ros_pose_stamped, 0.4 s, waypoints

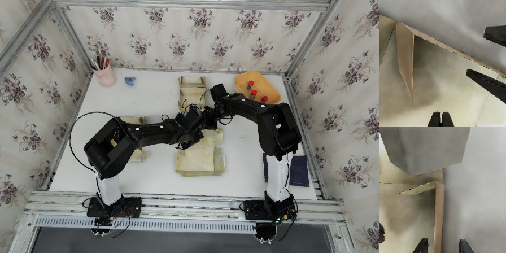R 365 -27 36, 0 60 -80, 100 1 0, 27. L 296 -14 30, 34 -34 -88, 35 -82 45, 0. Camera -118 15 832, 51 0 -86, 2 -100 1
right_pose: {position: {x: 0.3647, y: -0.0268, z: 0.0363}, orientation: {x: -0.668, y: -0.673, z: -0.224, w: 0.225}}
right_gripper: {position: 0.0271}
left_pose: {position: {x: 0.2962, y: -0.0142, z: 0.0301}, orientation: {x: 0.945, y: 0.216, z: 0.130, w: 0.209}}
left_gripper: {position: 0.0000}

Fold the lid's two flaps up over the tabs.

right_pose: {position: {x: 0.3638, y: -0.0476, z: 0.0755}, orientation: {x: -0.703, y: -0.634, z: -0.219, w: 0.235}}
right_gripper: {position: 0.0276}
left_pose: {position: {x: 0.2945, y: -0.0054, z: 0.0111}, orientation: {x: 0.947, y: 0.229, z: 0.126, w: 0.186}}
